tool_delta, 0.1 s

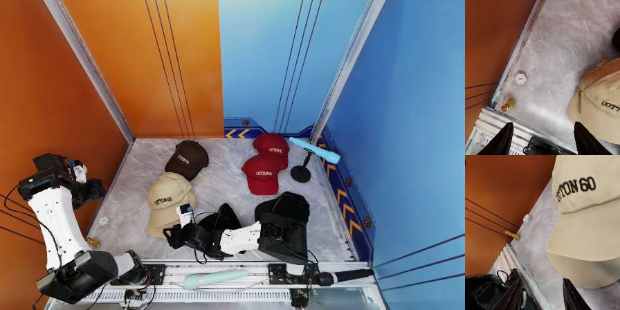R -244 765 267, -84 38 39, 54 66 52, 41. L -505 624 339, -17 91 36, 91 0 42, 65. Camera 891, 0 76 65, 100 0 0

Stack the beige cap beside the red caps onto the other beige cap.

R496513509501510528499 L500500500500500500500
